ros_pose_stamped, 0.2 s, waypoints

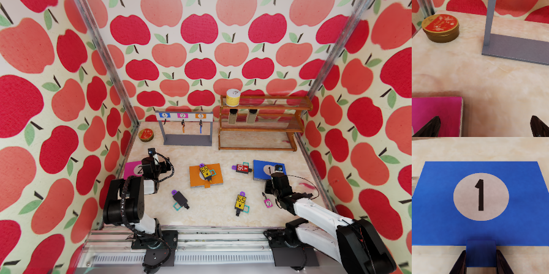R 257 -279 38, 69 -12 -71, -17 -99 0, 30. L 380 338 67, 87 4 -50, 10 -99 10, 95. Camera -131 77 889, 64 0 -77, -1 -100 0
right_pose: {position: {x: 0.2575, y: -0.2790, z: 0.0381}, orientation: {x: 0.921, y: -0.076, z: 0.380, w: 0.033}}
right_gripper: {position: 0.0303}
left_pose: {position: {x: 0.3804, y: 0.3384, z: 0.0673}, orientation: {x: 0.862, y: 0.067, z: 0.502, w: 0.016}}
left_gripper: {position: 0.0948}

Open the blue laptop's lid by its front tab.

right_pose: {position: {x: 0.2701, y: -0.2790, z: 0.0716}, orientation: {x: 0.909, y: -0.077, z: 0.407, w: 0.034}}
right_gripper: {position: 0.0266}
